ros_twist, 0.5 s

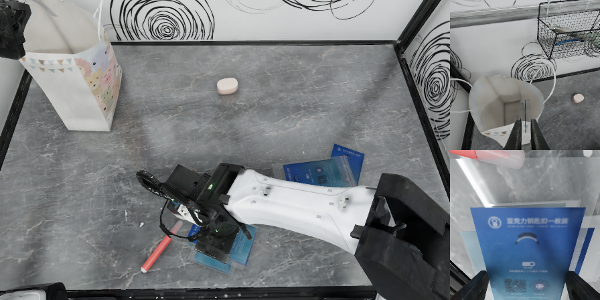R 161 -4 41, -2 0 -100, 92 -38 -2, 79. L 410 307 396, 91 -15 -38, -17 -98 -3, 10. Camera 3 1 721, 47 -1 -88, 0 -100 1

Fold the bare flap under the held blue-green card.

right_twist: {linear: {x: 0.001, y: -0.001, z: -0.015}, angular: {x: 0.01, y: 0.00, z: -0.01}}
right_gripper: {position: 0.065}
left_twist: {linear: {x: 0.158, y: 0.022, z: -0.041}, angular: {x: 0.00, y: 0.07, z: 0.17}}
left_gripper: {position: 0.000}
